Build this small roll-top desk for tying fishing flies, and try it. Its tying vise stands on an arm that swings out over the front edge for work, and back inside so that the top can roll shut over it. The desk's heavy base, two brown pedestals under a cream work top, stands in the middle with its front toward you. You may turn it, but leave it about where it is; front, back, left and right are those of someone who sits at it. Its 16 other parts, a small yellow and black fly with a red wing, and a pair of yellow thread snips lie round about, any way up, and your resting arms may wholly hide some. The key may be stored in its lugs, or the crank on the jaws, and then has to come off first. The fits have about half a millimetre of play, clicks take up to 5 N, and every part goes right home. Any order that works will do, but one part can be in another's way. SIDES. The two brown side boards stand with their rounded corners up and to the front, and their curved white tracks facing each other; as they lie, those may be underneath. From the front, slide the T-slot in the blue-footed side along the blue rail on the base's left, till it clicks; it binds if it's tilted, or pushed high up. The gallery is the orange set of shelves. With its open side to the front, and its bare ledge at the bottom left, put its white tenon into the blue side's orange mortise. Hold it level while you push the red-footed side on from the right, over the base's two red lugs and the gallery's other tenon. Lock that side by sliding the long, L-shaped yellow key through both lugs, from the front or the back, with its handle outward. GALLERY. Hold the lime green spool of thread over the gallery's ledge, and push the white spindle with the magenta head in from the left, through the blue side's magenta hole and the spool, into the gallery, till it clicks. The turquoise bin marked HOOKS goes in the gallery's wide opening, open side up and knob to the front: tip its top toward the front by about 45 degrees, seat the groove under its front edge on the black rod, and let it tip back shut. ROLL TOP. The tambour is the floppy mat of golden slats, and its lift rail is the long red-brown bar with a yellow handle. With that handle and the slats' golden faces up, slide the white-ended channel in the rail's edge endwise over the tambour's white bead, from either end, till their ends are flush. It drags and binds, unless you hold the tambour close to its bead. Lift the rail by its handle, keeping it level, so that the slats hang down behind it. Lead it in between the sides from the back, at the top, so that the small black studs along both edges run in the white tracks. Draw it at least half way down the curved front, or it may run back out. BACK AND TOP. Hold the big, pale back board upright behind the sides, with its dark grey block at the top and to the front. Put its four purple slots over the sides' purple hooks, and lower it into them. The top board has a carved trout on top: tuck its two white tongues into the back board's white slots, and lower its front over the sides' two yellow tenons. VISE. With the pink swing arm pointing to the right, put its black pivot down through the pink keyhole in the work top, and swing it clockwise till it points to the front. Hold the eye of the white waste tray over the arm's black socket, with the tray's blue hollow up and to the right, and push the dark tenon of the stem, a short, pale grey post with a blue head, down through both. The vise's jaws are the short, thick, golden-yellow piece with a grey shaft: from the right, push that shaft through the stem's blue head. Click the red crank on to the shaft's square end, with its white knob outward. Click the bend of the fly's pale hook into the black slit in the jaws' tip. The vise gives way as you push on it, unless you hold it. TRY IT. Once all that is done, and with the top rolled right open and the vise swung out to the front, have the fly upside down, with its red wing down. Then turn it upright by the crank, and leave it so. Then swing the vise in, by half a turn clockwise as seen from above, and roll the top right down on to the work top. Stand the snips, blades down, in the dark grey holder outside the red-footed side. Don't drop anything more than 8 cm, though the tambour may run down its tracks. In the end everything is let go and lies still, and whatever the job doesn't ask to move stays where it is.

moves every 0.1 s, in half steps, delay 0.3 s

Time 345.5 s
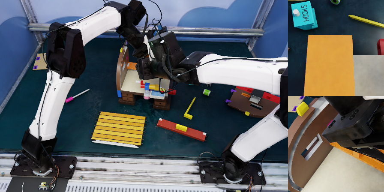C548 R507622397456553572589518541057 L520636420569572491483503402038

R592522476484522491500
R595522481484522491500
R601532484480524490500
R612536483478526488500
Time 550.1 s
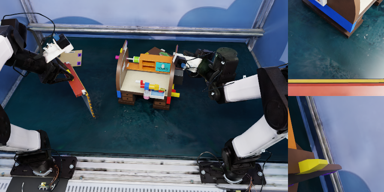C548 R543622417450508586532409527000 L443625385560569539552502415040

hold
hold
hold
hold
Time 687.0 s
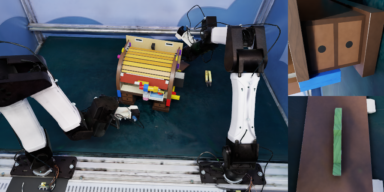C548 R547658457443571541564506577030 L478657390519528594489596473000

R540462563533516484500
R532470551526512486500
R525476538521510489500
R520480529515508492500
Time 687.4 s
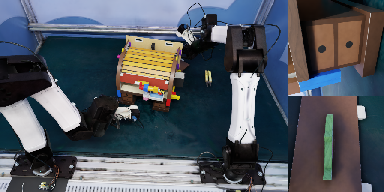C548 R548656461446571545565501576030 L478657390519528594489596473000

R514486518510504495500
R509490508507502498500
R506494503
hold
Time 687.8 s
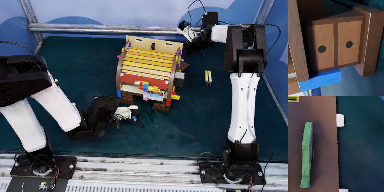C548 R550654465451569553568491573030 L478657390519528594489596473000

R498500496
R497502494
R495502493
R497502494
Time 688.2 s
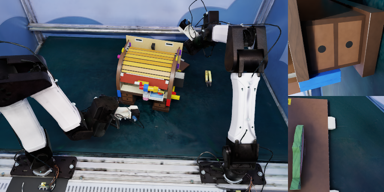C548 R552653467452568556569489572030 L478657390519528594489596473000

R497502494
R497502494
R495502493
R497502494
R497498494
R497494497
R479506481493496505500
R448522450481492509500
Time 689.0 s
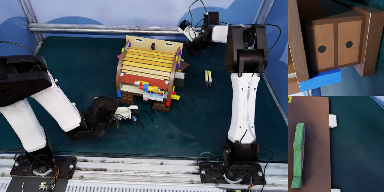C548 R552653467452568555569489572030 L478657390519528594489596473000

R434530435475490513500
R444516449479492511500
R460498472489494509500
R484486491497498506500
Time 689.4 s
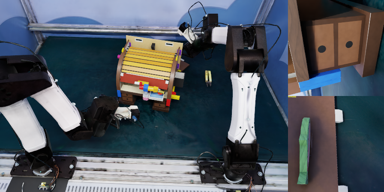C548 R550657463451570552568494573030 L478657390519528594489596473000

R493486496
R496486496
R496486496
R497488497
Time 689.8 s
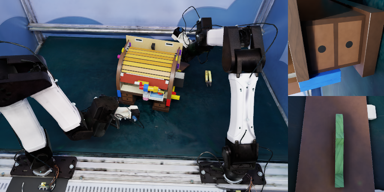C548 R544659459447571545565500576030 L478657390519528594489596473000

R497494497
hold
hold
hold
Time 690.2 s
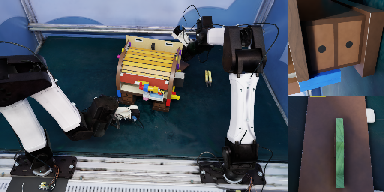C548 R543657458446571546565501576030 L478657390519528594489596473000

R482512514
R466520529
R454526545
R447538552
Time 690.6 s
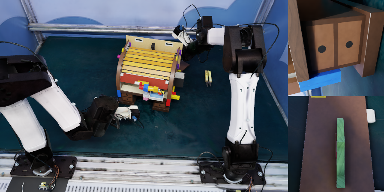C548 R543657458446571546565501576030 L478657390519528594489596473000

R464550537
R477556531493504496500
R486552530496506496500
R492542530498506496500
